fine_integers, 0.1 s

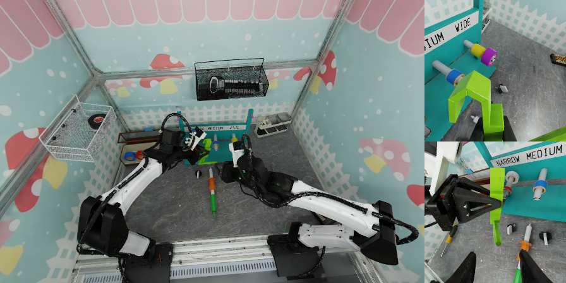R 254 -20 276, 70 55 -45, 34 -81 -47, 47. L 350 43 246, 35 -80 -49, -86 -48 18, 16. Camera -96 34 852, 64 -3 -77, -7 -100 -1
25409,-2015,27650,-22587,-1279,-11338,4673,34961,4331,24591,20204,-10414,10274,1574

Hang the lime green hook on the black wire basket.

25412,-2009,27634,-22582,-1294,-11358,4768,34996,4141,26008,19818,-10479,10703,0
